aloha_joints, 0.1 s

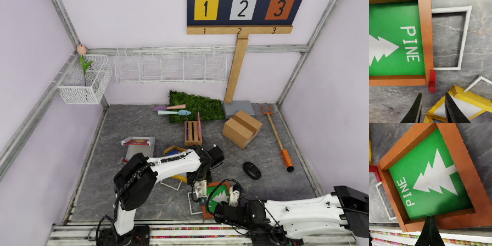R joints 84 67 27 -31 21 101, 87 -94 38, 38 26 -89, -30 -87 -39, 0. L joints -62 109 81 -59 -1 118, 198 -1 65, 2 -3 -100, -8 100 -3, 31. Camera -117 64 877, 63 -1 -77, -1 -100 0
[-1.080, 1.905, 1.421, -1.034, -0.025, 2.062, 0.34, 1.464, 1.161, 0.476, -0.541, 0.361, 1.756, 0.00]

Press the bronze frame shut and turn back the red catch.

[-1.078, 1.954, 1.404, -0.992, -0.030, 2.071, 0.35, 1.463, 1.177, 0.458, -0.532, 0.324, 1.768, 0.00]
